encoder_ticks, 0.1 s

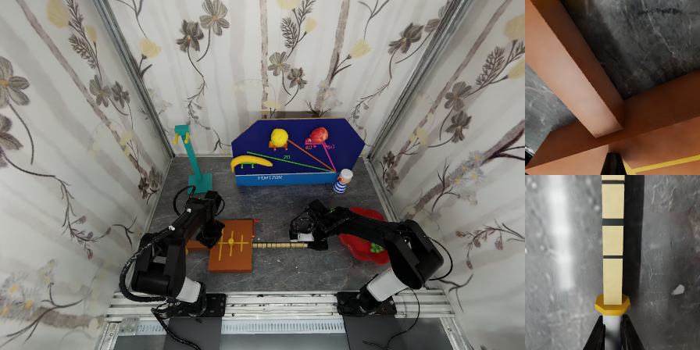R joints 32 92 49 -42 -11 -57, 213 -130 30, -3 21 -98, 100 -1 -4, 13. L joints -8 86 52 -61 5 -69, 214 263 64, -10 -5 -99, 86 -51 -6, 0. Camera -119 86 912, 63 -2 -78, -1 -100 1
2414,3095,2611,1573,1922,1402,13,1955,3027,2644,1349,2102,1262,0

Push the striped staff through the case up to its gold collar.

2434,3101,2620,1595,1923,1423,0,1953,3070,2605,1418,2100,1261,0
